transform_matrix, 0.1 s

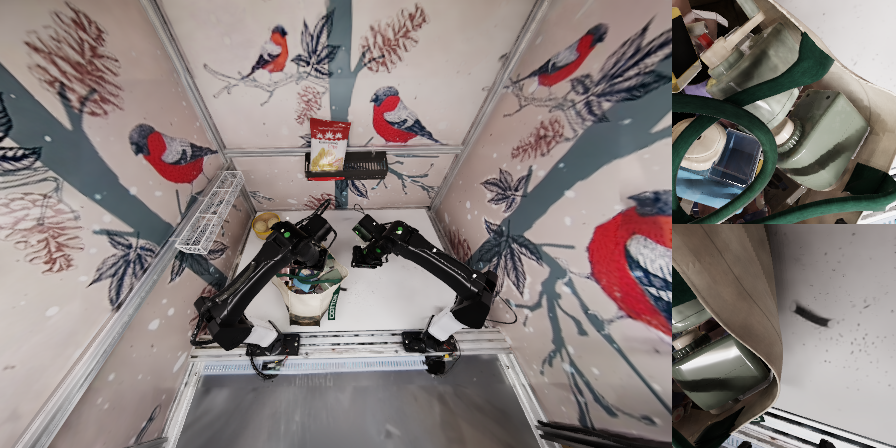R 215 -21 254, 11 37 -92, 9 -93 -36, 30. L 204 124 287, 24 -15 -96, -27 -96 8, 41. Camera -120 59 884, 65 -1 -76, -2 -100 0
right matrix: 0.989 0.094 0.112 0.215 0.047 -0.930 0.366 -0.021 0.138 -0.357 -0.924 0.254; gripper: 0.030
left matrix: 0.932 -0.271 0.241 0.204 -0.240 -0.959 -0.148 0.124 0.271 0.081 -0.959 0.287; gripper: 0.041

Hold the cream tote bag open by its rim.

right matrix: 0.993 0.088 0.076 0.207 0.057 -0.937 0.344 -0.021 0.102 -0.337 -0.936 0.253
left matrix: 0.932 -0.271 0.240 0.204 -0.241 -0.959 -0.149 0.124 0.271 0.082 -0.959 0.287; gripper: 0.040
